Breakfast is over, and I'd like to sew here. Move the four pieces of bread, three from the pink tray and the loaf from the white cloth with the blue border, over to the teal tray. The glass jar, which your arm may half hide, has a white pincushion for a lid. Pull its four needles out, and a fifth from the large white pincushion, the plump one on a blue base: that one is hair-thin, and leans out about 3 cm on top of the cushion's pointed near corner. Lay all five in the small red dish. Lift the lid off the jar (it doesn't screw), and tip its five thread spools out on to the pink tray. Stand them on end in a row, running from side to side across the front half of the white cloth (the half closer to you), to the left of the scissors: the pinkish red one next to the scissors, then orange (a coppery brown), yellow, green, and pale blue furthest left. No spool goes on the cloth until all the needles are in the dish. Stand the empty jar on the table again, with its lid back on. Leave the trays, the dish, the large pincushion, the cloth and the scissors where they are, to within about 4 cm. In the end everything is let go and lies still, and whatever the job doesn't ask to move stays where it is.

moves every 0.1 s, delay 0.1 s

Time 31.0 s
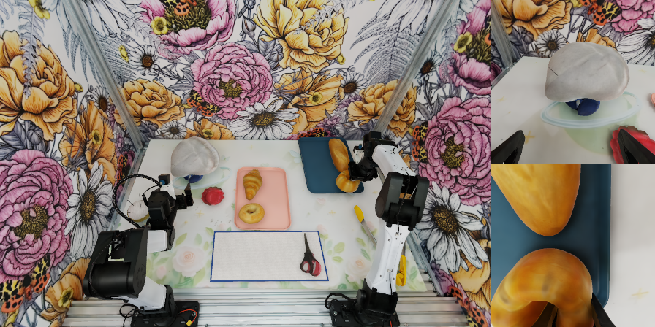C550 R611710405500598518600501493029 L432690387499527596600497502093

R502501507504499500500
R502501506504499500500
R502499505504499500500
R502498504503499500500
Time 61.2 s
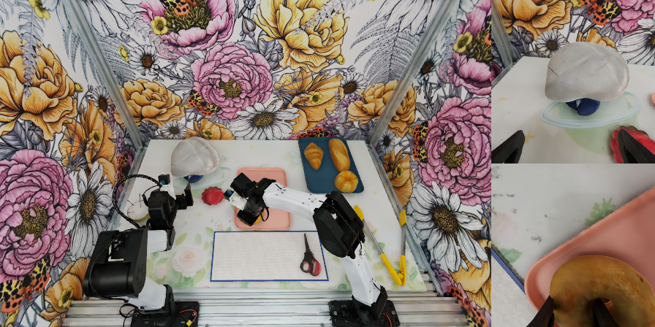C550 R497714362481597512554501584035 L432690387499527596600497502093

R502503498499500499495
R502503498499500499495
R502503498499500499505
R502503498
R502502498
R502502498
R502502498
R502502499
R501502499
R501502499
R501502499
R501502499
R501502499
R501502499
R501502499
R501502499
R501502499
R503488497
R506474495
R510457494
R515439492499501500500
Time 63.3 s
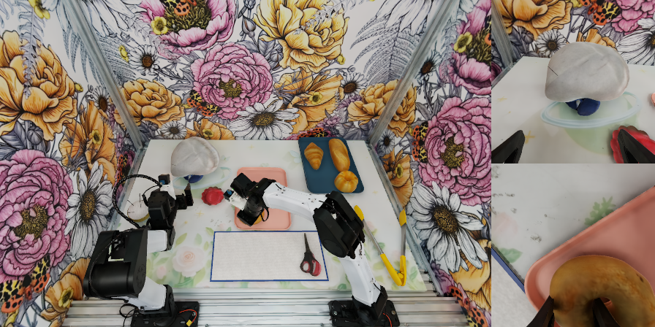C550 R498714361482598510554501584035 L432690387499527596600497502093

R525428502501504501500
R531420514504507505500
R522430519507506507500
R525445526507508508500
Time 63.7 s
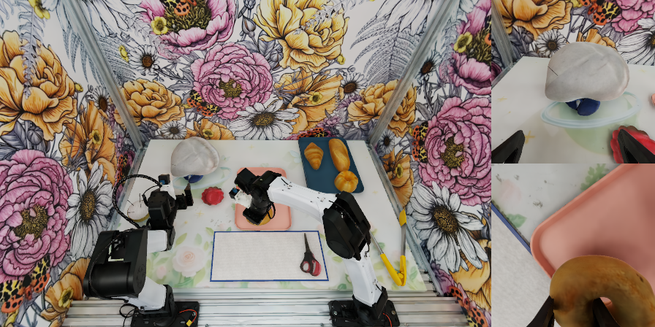C550 R507703360488599506559502581035 L432690387499527596600497502093

R525460528507508507500
R529467531507509506500
R523467527508507507500
R524466527508507507500
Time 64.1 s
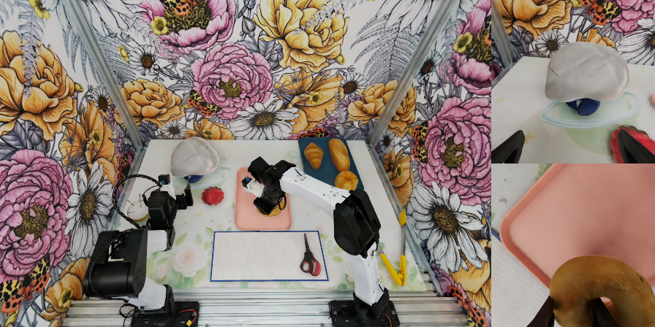C550 R517702367489599506567503574035 L432690387499527596600497502093

R524465529509507507500
R528465533509508507500
R523466529509506507500
R524466529510506507500
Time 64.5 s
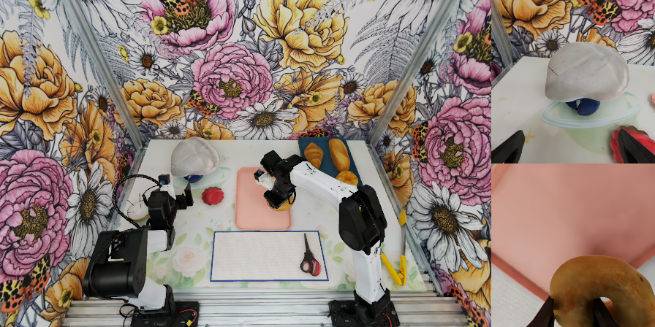C550 R527702373490599507574502567035 L432690387499527596600497502093

R524467529510506506500
R529467532510508506500
R524467529510506506500
R525467531510507506500
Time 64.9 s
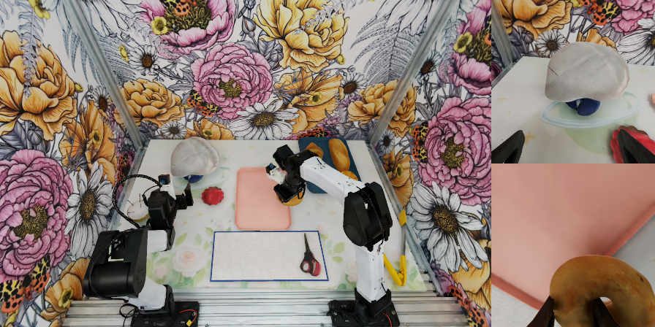C550 R537702379491599508580502560035 L432690387499527596600497502093

R525467532510507505500
R529467536510508505500
R523468534510506505500
R524473534509506504500
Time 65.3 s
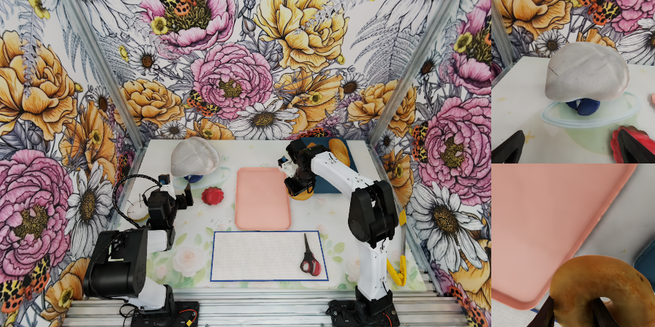C550 R546699386491599511585502552035 L432690387499527596600497502093

R525478533508506503500
R530479536507508503500
R525478531508506503500
R527476532508507503500
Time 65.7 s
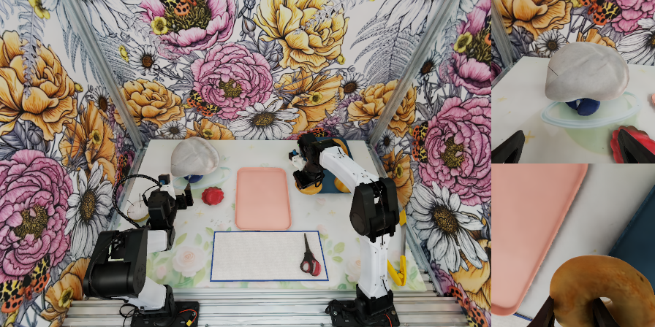C550 R555700392492599512590502544035 L432690387499527596600497502093

R527476532508507503500
R532476538509508503500
R527477532509506503500
R528482530508506502500
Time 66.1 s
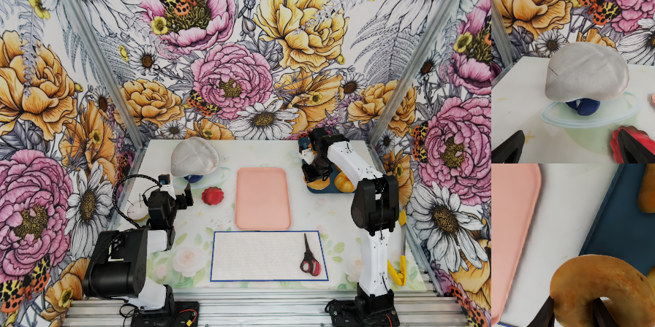C550 R565700400493599514593502536035 L432690387499527596600497502093

R527487529507506502500
R526489530508506502500
R520498525508505502500
R512502519509503502500
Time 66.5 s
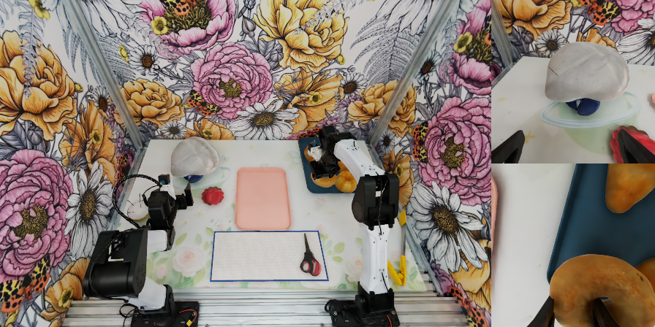C550 R573704403494599512596502529035 L432690387499527596600497502093

R504502518510501502500
R501502516509500502500
R500496519511500502500
R500494519511500502500
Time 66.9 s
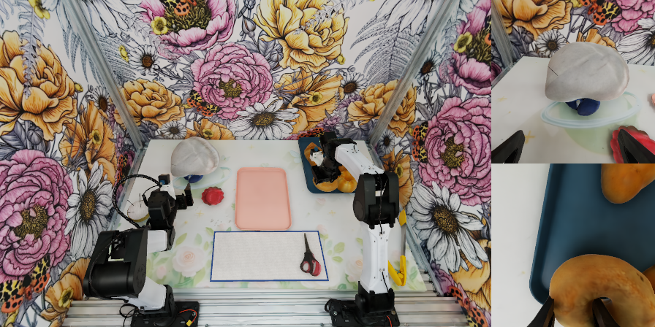C550 R574711403494599511596502528034 L432690387499527596600497502093

R500493518510500502500
R500490518510500502500
R500489517510500502500
R501491516509500502500
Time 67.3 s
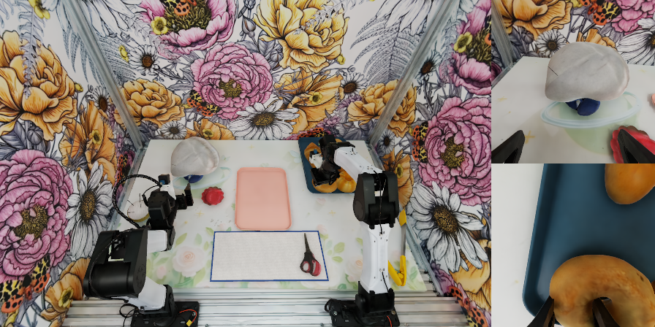C550 R574714403494599512596502528034 L432690387499527596600497502093

R501493516509500502500
R501495516509500502500
R501495515508500502500
R501494515508500502500
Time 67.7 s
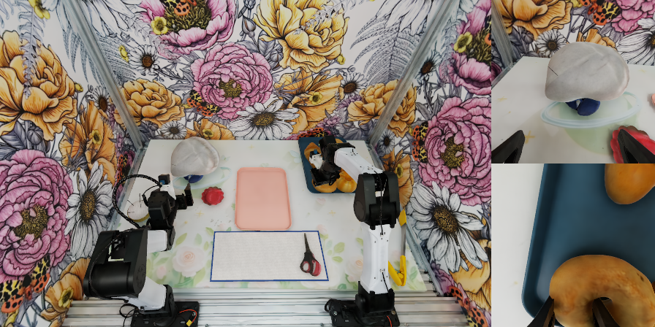C550 R574714403494599514596502528034 L432690387499527596600497502093

R501494515507500501500
R501494515507500501500
R501494515507500501500
R501494515507500501500
R501494515507500501500
R501494515507500501500
R501494515507500501500
R501494515507500501500
R501494515507500501500
R501494515507500501500
R501494515507500501500
R501494515507500501514 L503488501500500500460
R501494515507500501511 L507475502500501500460
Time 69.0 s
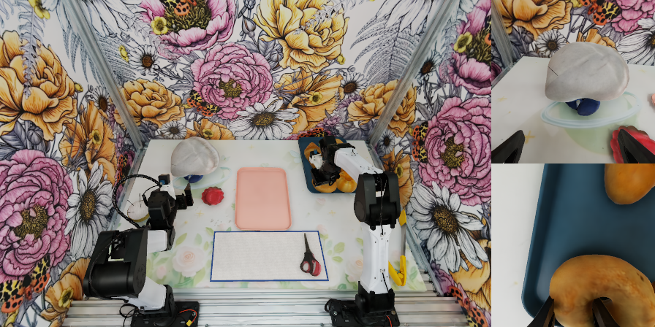C550 R574714403494599514596502528038 L432690387499528596600497502075

R501494515507500501506 L506460506498502500460
R501492513506500501500 L504451510495504500462
R501491510505500501500 L501462509492504500471
R497485506503499501514 L498487508483508501489
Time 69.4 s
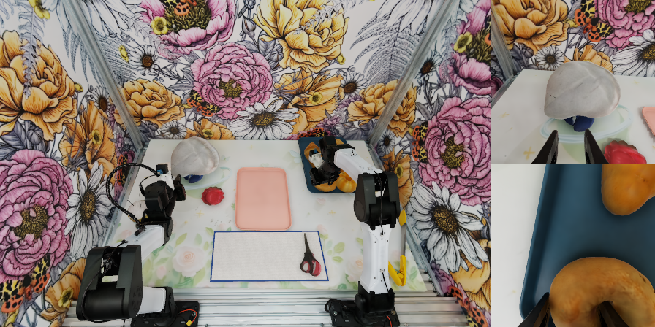C550 R573715406494598518596501528045 L433672391501524597600497500017

R492479502502499501514 L494509508476511502500
R493465500502499501508 L491519510473514502500
R495453499 L492523511473517501500
R501444493 L496526507474518500500
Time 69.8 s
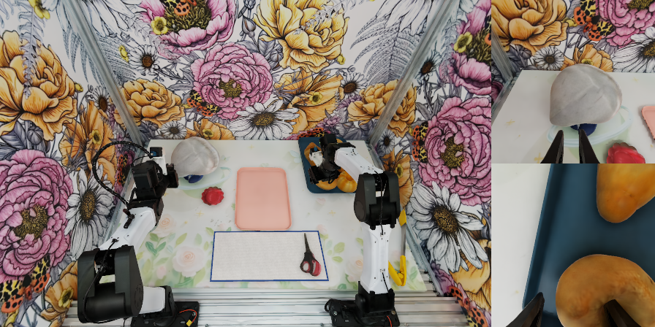C550 R573711407493598519596501528059 L428670397507541591600499493016

R505439486503500501500 L499524504476517500500
R507441479 L502519501479516500500
R509446468508501502500 L501516502481516499500
R512454460514503503500 L499514502482515499500
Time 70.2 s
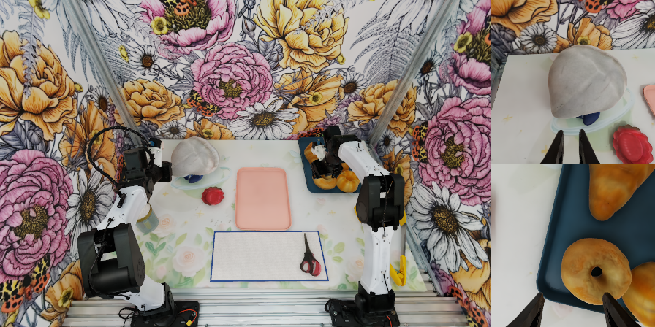C550 R574700404493597521596501528059 L425674400517558580598497481016

R511464456516503504500 L497514502482514499500
R510466465522503505500 L498514501482514499500
R508468475526504505500 L498513500481514499500
R507472476525504505500 L498513499482514498500
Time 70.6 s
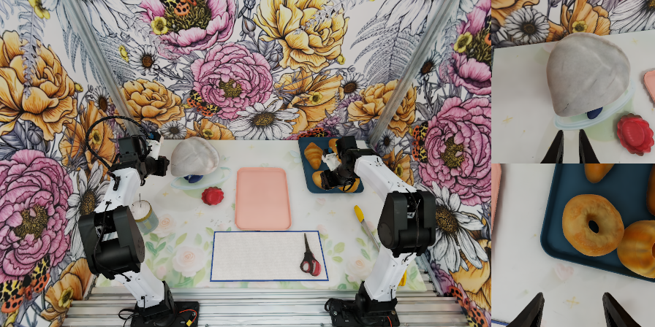C550 R579696386491594532597501525059 L422675404523569569596496472016

R506470480524504505500 L499513497482513498500
R505470486523503505500 L501514494484512497500
R505473488520503505500 L502512492485510497500
R504476490518503504500 L503511491487509497500
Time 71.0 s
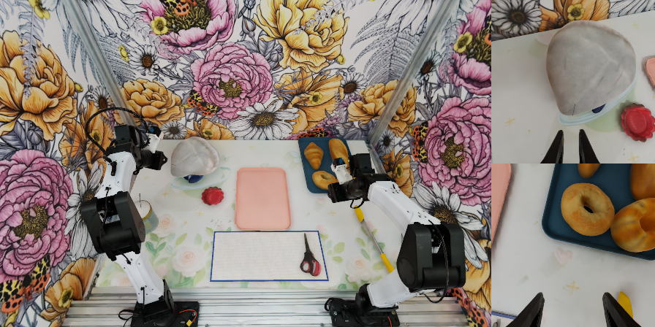C550 R581693377489588547598500522059 L419677407528577557593493464016

R502478493515502504500 L503509492489508497500
R501479494513502503500 L503508493490507496500
R501480495511502503500 L503507493491506496500
R501481495510502503500 L503507493492505496500
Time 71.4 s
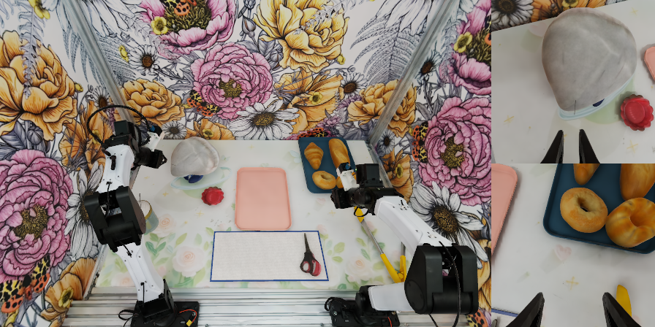C550 R582691374489583555598500521059 L418678407530581550591491460016

R502483495510502503500 L504506493493504496500
R502483494509501502500 L503506494493504496500
R501483494509501502500 L503505496494504496500
R500483496509501502500 L503506496494504496500
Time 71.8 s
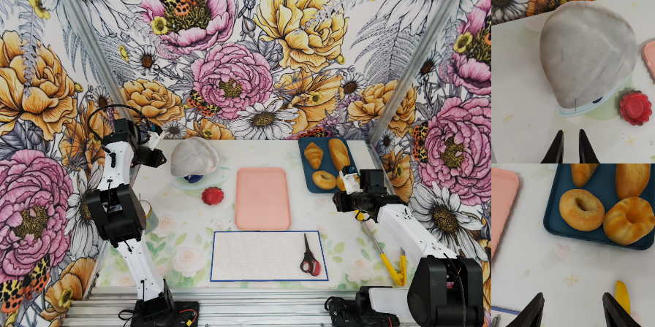C550 R583691371488580558598500519059 L418678407531583546590489458016

R499484499507501502500 L504506494495503496500
R499486501506501502500 L504505493496503496500
R500486502506501502500 L504504494496502496500
R499486502505501501500 L504504495497502496500
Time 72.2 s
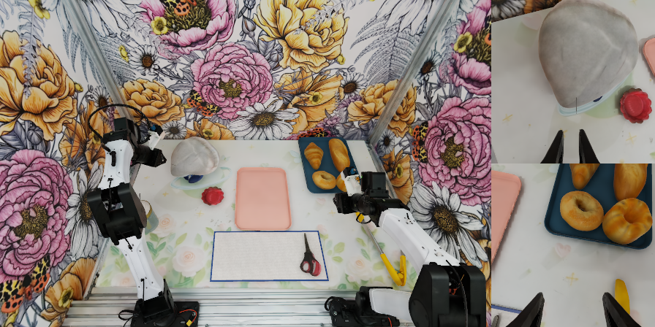C550 R583690371488579560598500519059 L418679406532584544590488457016

R500487501505501501500 L503503496498502497500
R499488501504500501500 L503503497498501498500
R499491501503500501500 L502502498
R499496500
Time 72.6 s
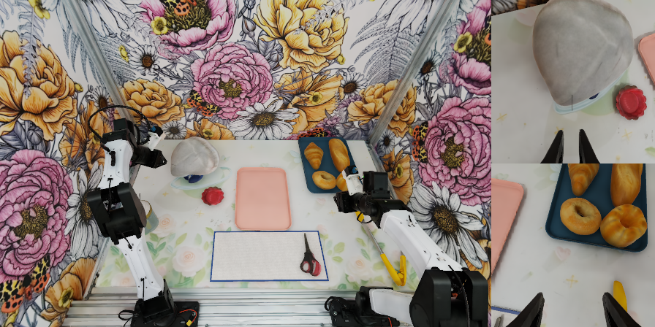C550 R583687371487577563598501519059 L418679405535584542589485456016

hold
hold
L500499501
L500498501
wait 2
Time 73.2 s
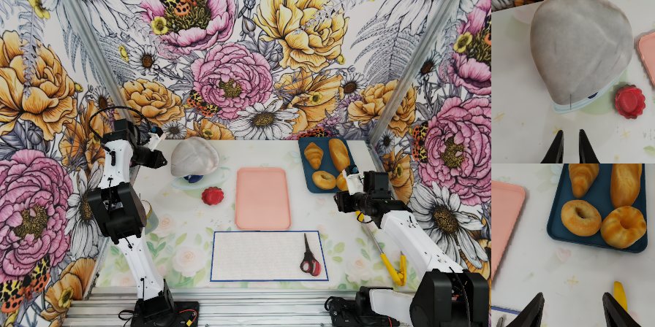C550 R583687371487576563598501519059 L418679405535584541589484456016

hold
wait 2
L505507505501500501500
L509512508502501501500
L507513508
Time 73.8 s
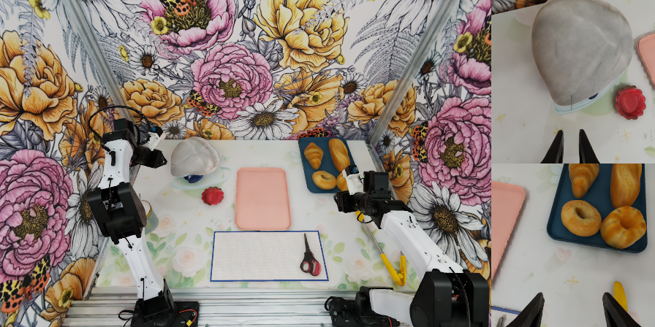C550 R583687371487576563598501519059 L419680406535583543589485456016

L508515507501500501500
L506515508
L504515506
L504514506
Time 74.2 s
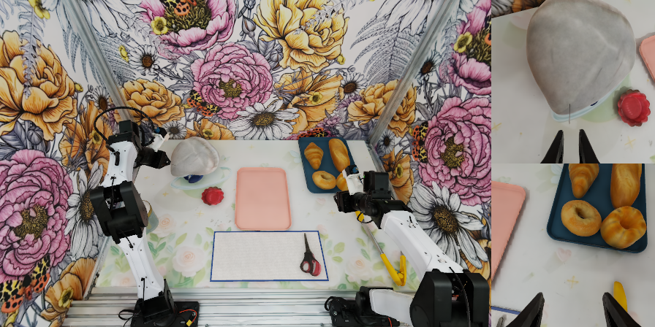C550 R583687371487576563598501519059 L421683408536583543588486455016

L503514506
L503516505
L503518504
L503518503
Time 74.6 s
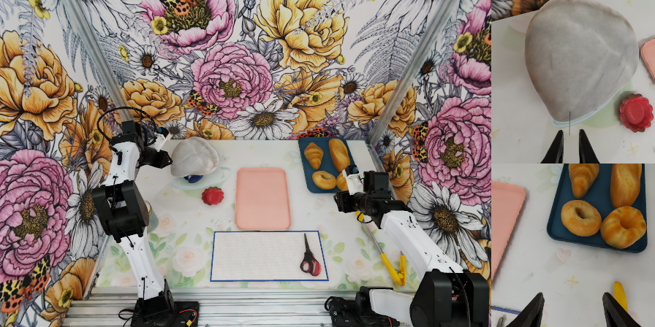C550 R583687371487576563598501519059 L422684410536582544588486455016

L503517503
L502515502
L501513501
L500512500
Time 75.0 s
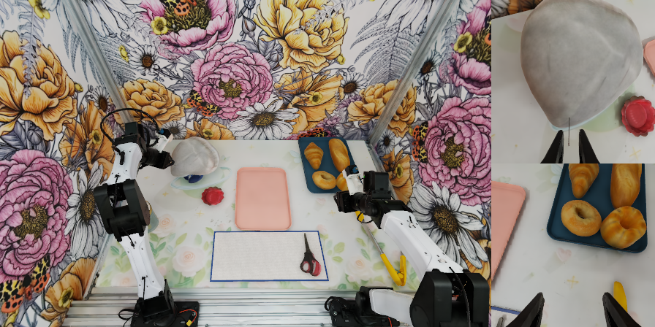C550 R583687371487576563598501519059 L423686411536582544588486455016

L500511499
L500510499
L500510499498499502500
L500510499498499502500
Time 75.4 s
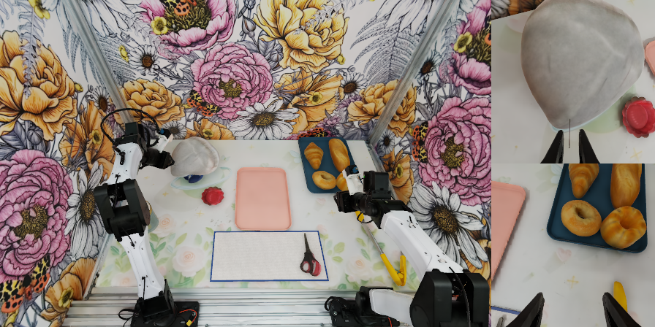C550 R583687371487576563598501519059 L423687411535582545588486455016

L501509499
L500506499
L499502500
hold
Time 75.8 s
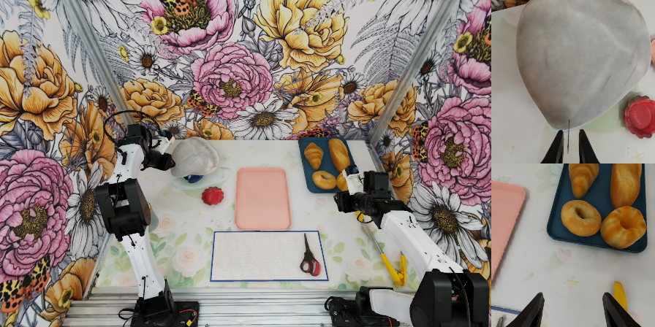C550 R583687371487576563598501519059 L423689411534583543589487456016

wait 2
L497499500
L494499500
L495499500
L497499501
L497498501501500500495
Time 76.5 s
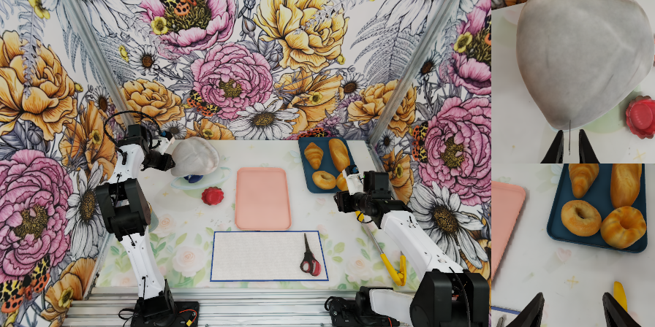C550 R583687371487576563598501519059 L423690411534584543589487456016

L497497501501500500495
L497496501501500500495
L497496500501500500495
L497496500501500500495
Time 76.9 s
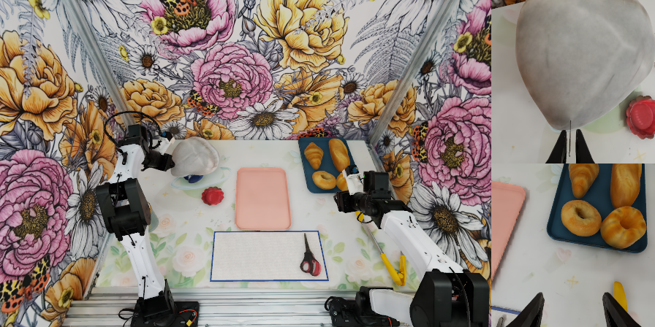C550 R583687371487576563598501519059 L423690411534584543589487456006

L497496501501500500495
L499496501
L500496501
L501498500
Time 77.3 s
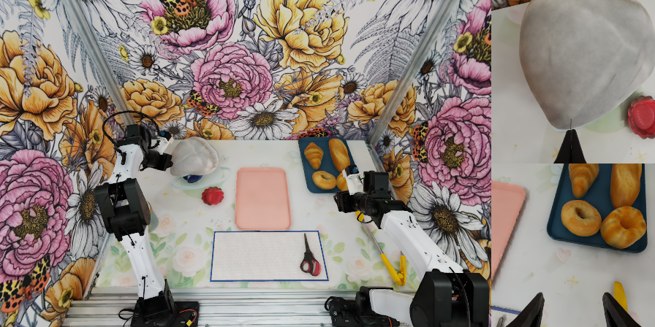C550 R583687371487576563598501519059 L422689411533583544589487456000

hold
L499492497
L498485495
L496479493
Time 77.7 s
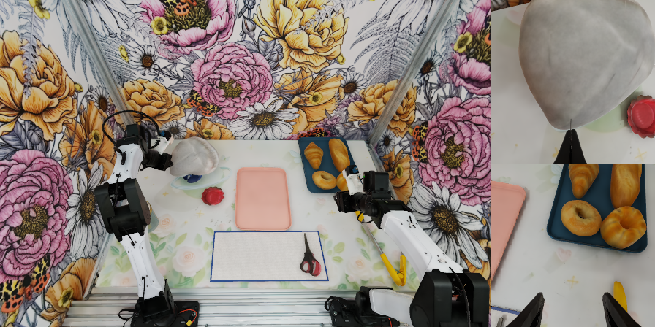C550 R583687371487576563598501519059 L422688411533584543589487456000

L495476492
L498481493
L501485494
L503490495
